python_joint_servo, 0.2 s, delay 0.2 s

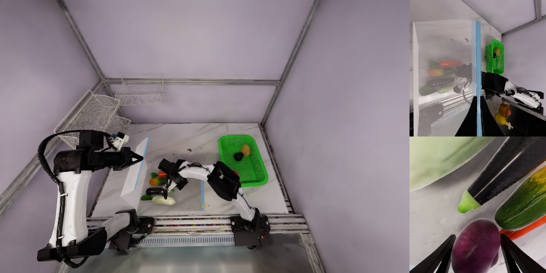R joints 61 124 93 -46 3 -79, 226 102 38, 14 17 -98, 63 75 22, 73. L joints 6 64 91 -89 40 -15, 205 219 351, 41 -60 -68, 2 -75 67, 3. Camera -122 -47 911, 63 -3 -78, -2 -100 2
right.servo_j([1.061, 2.165, 1.630, -0.799, 0.049, -1.380])
right.gripper.move(0.073)
left.servo_j([0.106, 1.118, 1.583, -1.552, 0.700, -0.259])
left.gripper.move(0.003)

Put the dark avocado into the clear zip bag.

right.servo_j([1.045, 2.023, 1.678, -1.010, 0.080, -1.186])
left.servo_j([0.101, 1.110, 1.583, -1.552, 0.699, -0.259])
left.gripper.move(0.000)
